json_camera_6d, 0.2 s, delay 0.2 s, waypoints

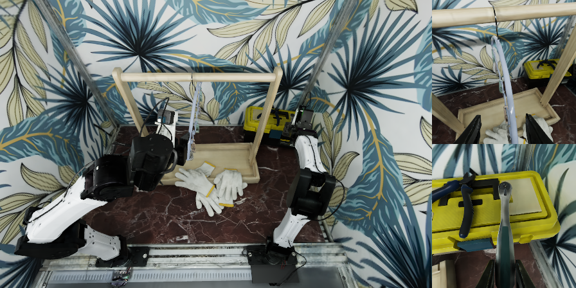R 378 -73 907, 22 -18 96, 95 24 -18, 21. L -109 -27 537, 23 -56 79, 97 23 -12, 49. Camera 888, 2 -62 -78
{"right": {"position": [0.378, -0.073, 0.907], "rotation": [0.202, -0.954, -0.222, 0.953, 0.243, -0.178], "gripper": 0.021}, "left": {"position": [-0.109, -0.027, 0.537], "rotation": [0.114, -0.795, -0.595, 0.966, 0.229, -0.121], "gripper": 0.049}}

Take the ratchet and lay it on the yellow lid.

{"right": {"position": [0.404, -0.109, 0.923], "rotation": [0.281, -0.904, -0.321, 0.873, 0.380, -0.307], "gripper": 0.000}, "left": {"position": [-0.099, -0.051, 0.549], "rotation": [0.064, -0.767, -0.639, 0.990, 0.131, -0.059], "gripper": 0.050}}
